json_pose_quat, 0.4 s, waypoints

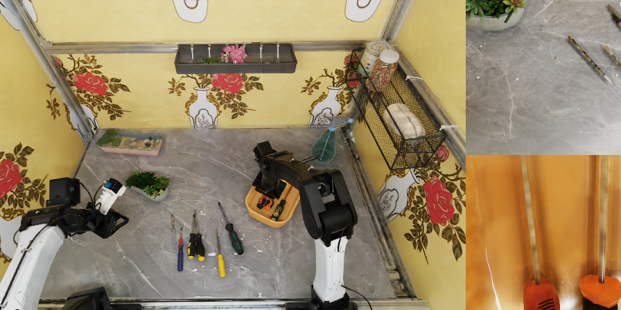R 393 -180 28, 18 2 -98, -51 -85 -11, 25. L 237 274 151, 43 -38 -82, -50 -85 13, 32. Camera -130 -63 889, 63 0 -77, -1 -100 -1
{"right": {"position": [0.393, -0.180, 0.028], "rotation": [0.033, -0.959, 0.268, -0.083], "gripper": 0.025}, "left": {"position": [0.237, 0.274, 0.151], "rotation": [0.136, 0.925, -0.232, 0.267], "gripper": 0.032}}

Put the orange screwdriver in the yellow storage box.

{"right": {"position": [0.397, -0.179, 0.121], "rotation": [0.041, -0.958, 0.267, -0.096]}, "left": {"rotation": [0.137, 0.925, -0.233, 0.268]}}
